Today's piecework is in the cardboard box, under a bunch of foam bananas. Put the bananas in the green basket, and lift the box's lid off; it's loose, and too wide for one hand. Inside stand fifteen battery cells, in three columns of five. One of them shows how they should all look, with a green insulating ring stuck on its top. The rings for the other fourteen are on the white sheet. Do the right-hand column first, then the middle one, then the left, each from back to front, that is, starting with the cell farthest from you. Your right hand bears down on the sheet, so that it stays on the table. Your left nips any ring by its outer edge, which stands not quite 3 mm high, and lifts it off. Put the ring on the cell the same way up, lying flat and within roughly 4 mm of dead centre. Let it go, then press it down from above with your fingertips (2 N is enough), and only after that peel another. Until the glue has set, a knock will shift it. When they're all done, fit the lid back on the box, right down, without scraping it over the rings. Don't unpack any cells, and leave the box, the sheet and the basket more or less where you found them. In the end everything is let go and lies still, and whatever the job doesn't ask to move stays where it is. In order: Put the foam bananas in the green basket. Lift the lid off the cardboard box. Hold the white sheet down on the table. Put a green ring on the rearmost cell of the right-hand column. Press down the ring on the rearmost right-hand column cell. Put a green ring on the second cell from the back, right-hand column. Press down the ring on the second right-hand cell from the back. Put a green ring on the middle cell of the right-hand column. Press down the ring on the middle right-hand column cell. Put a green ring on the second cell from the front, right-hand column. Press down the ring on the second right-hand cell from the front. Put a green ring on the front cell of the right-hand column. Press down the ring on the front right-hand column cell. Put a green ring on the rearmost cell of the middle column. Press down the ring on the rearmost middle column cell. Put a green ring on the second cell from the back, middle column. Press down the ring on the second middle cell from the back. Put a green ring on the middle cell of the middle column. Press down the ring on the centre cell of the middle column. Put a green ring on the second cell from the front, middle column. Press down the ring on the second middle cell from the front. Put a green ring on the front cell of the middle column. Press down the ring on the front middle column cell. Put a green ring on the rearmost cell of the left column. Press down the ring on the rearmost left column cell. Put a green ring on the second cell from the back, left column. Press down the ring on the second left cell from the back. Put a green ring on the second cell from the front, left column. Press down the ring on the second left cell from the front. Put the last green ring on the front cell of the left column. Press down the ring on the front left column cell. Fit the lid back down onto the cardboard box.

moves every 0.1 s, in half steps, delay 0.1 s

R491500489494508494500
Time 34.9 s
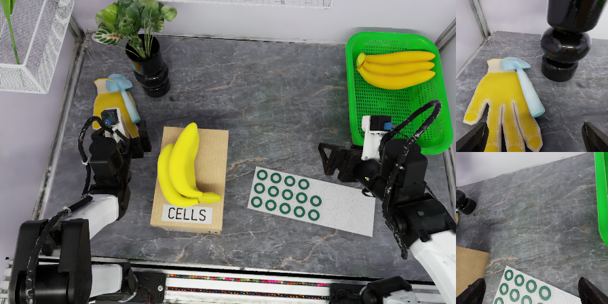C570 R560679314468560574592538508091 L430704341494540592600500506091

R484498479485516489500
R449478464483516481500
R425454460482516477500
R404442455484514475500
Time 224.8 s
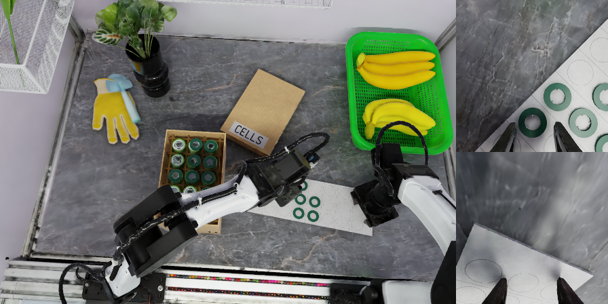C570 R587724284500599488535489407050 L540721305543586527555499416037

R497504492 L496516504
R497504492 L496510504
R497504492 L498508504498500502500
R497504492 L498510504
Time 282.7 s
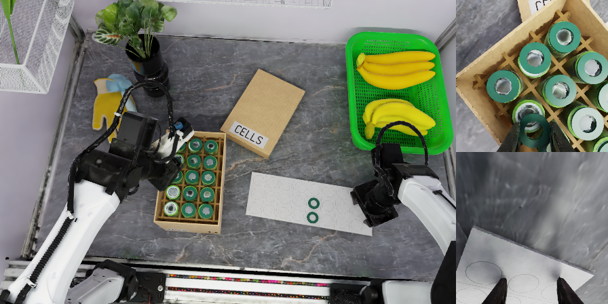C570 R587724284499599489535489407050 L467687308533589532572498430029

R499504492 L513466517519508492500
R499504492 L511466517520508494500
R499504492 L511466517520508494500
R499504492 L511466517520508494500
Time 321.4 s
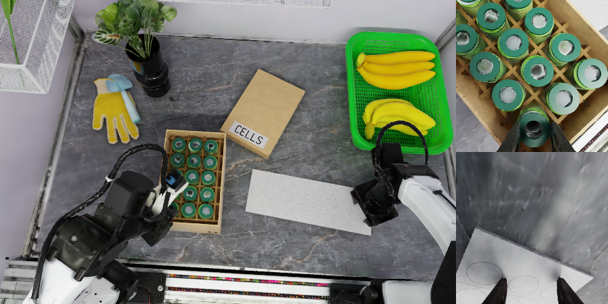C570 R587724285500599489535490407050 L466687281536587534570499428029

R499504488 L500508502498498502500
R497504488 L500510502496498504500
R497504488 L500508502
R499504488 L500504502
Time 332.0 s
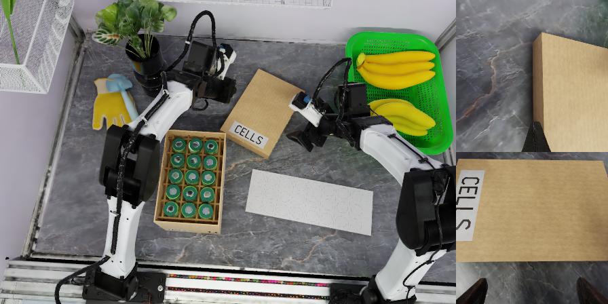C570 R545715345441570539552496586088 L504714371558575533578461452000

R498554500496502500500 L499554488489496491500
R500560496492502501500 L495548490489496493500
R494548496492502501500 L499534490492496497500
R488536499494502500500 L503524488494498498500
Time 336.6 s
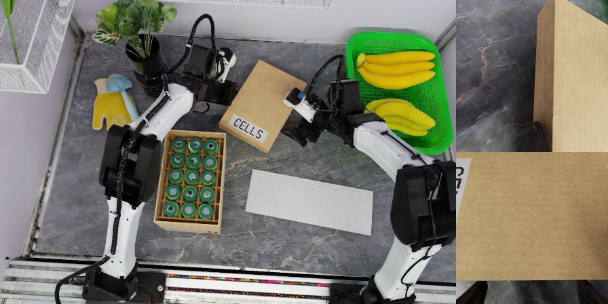C570 R542715348441570540552495585088 L505714368559575530578455456000

R448390500521486514500 L573386426493526483500
R450372496521486514500 L570366424492526481500
R449354494521486514500 L570344424494526480500
R451346492521486514500 L568334423494526480500
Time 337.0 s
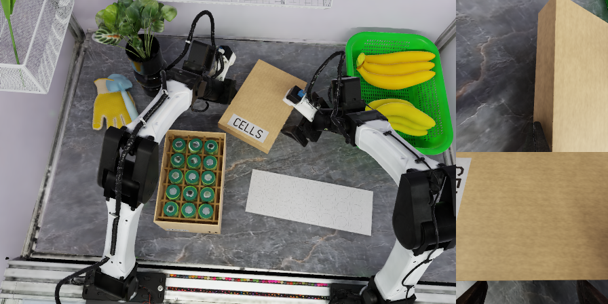C570 R541709347440570539552497585088 L504709367559576527578455457000

R451348488519486515500 L566334419492526481500
R451354484517486513500 L564342415491526483500
R450360482515486513500 L564366417487524483500
R450362480515484513500 L564386421483524485500
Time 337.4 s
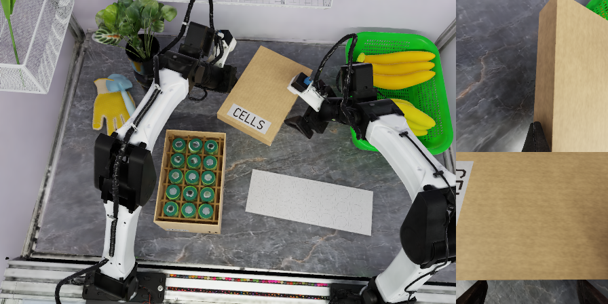C570 R541694347440569541552495585088 L504694366559576528578455457000

R446364474515484513500 L560360417492522481500
R441364468517482513500 L554340414502520478500
R428374453519476513500 L541370401500516478500
R418380444521472512500 L528376390504512478500
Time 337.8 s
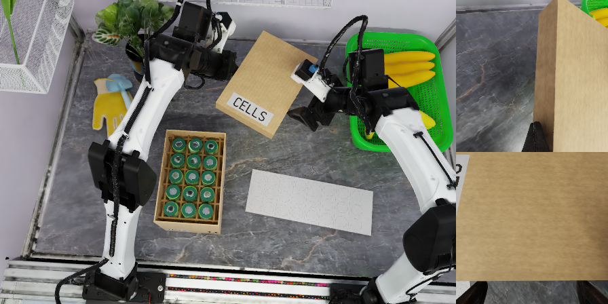C570 R540681345440569541552495585088 L503679365559575530578455457000

R409406433521468512500 L513390379506508477500
R406428431521466512500 L507404377508506477500
R413442436523468512500 L513422385508508477500
R421454444521470512500 L520438394506510477500
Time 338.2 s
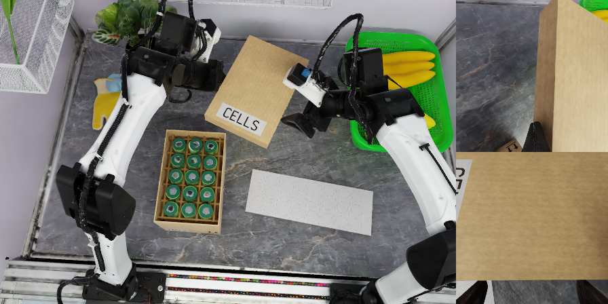C570 R532672335437569537545494589088 L494671352556575535582456463000

R431460457521474512500 L531446409504514478500
R435458469521476514500 L538448423502518478500
R444456480521480514500 L549446438502520478500
R449452488521482516500 L554446448504522478500
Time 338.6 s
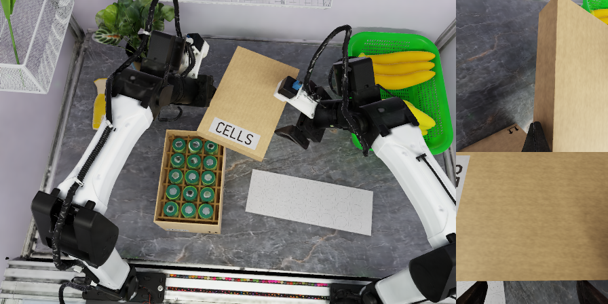C570 R529673331437570533541494591088 L490672345555575537583456466000

R451450490521482516500 L556446452504522478500
R451450490521482516500 L556446452504522478500
R451450490521482516500 L556444452504522478500
R451450490521482516500 L556442452504522480500
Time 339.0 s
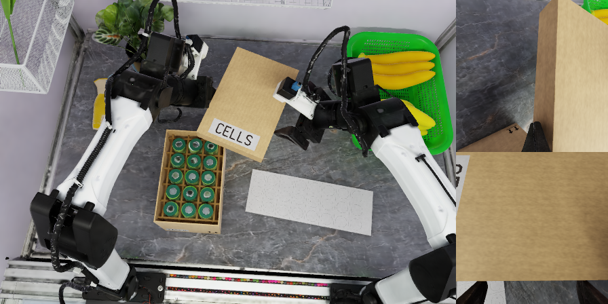C570 R529673330437570533541494591088 L490672345555575537583455467000

R451450490521482516500 L556442452504524480500
R451450490521482516500 L556442452504524480500
R447448484521480516500 L550440444504520480500
R440448476523478516500 L541438439506518477500
R429446463523474516500 L526436422506512477500
R422444452525472516500 L517434410508510477500
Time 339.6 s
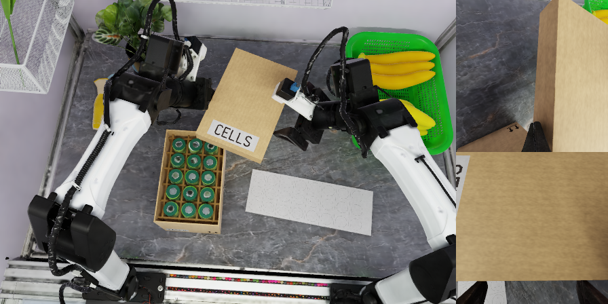C570 R528673329436570532539493592088 L488672343554575538584455469000

R413444442525468516500 L504432399510506479500
R407444435525466516500 L496432392510504479500
R402444429525466518500 L489438386510500479500
R402444425525464518500 L487446385510500479500
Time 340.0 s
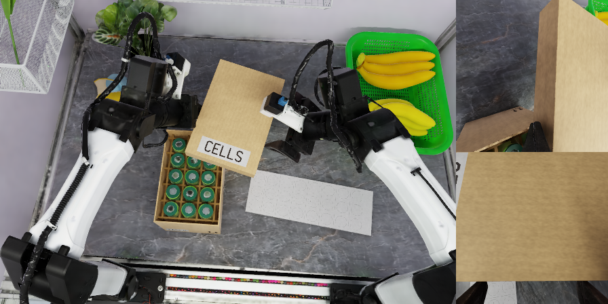C570 R521672321435570529532491594088 L481670332551574543586456474000

R402444425526464520500 L485452385508500479500
R400438425526464522500 L483458387509500481500
R400436425526466524500 L481464387507500481500
R398434422526464526500 L477470387507498483500
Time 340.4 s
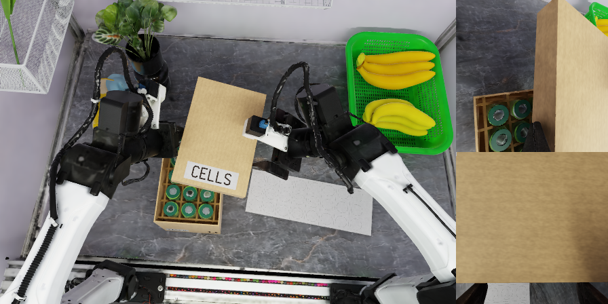C570 R512672309434572523521488597088 L471666315547571552587455481000

R398432426526466530500 L480476393507500483500
R400432427527468532500 L484480399507500485500
R411440435527474534500 L496492416507506485500
R421446440525478534500 L507504429507510485500
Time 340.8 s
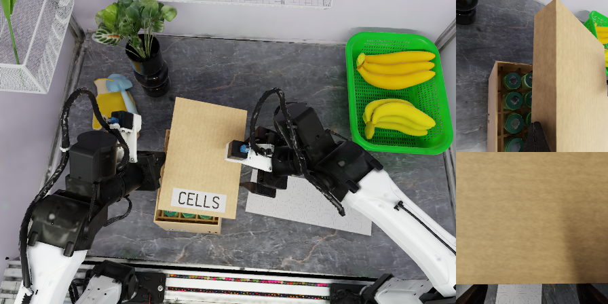C570 R505673300433572519513486598088 L464664302545567559588455485000

R432448449523478534500 L514510447505514488500
R440444454521478535500 L519508458503514488500
R443434468521478535500 L524498472503514488500
R446428474521480535500 L524490478503516488500
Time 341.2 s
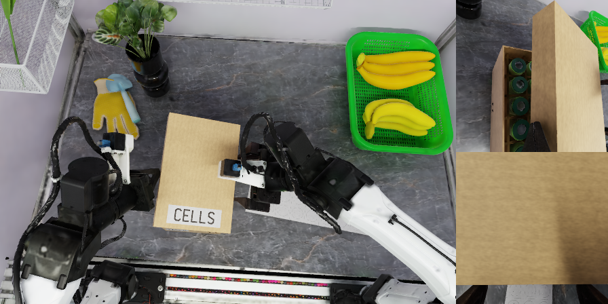C570 R502677294434572519512485598088 L461667296544565561588454485000

R446424478521480535500 L527484484503516488500
R446424480521480535500 L527484484503516488500
R448426480519478535500 L529484484503516488500
R448426480519478533500 L529484484503516488500
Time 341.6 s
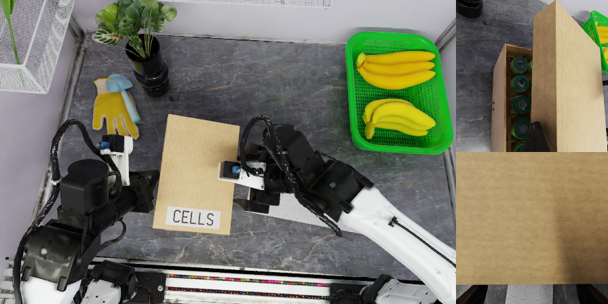C570 R502677294433572520512484598088 L461667295544565562588454486000

R448426480519478533500 L529484484503516488500
R448426480519478533500 L529484484503516488500
R444440482519476535500 L527498488505514488500
R439454487521474535500 L527514492509512487500
R439470489519472535500 L527530490507510487500
R437478491519472535500 L527532488509510487500
R437476493517474533500 L529516490509514485500
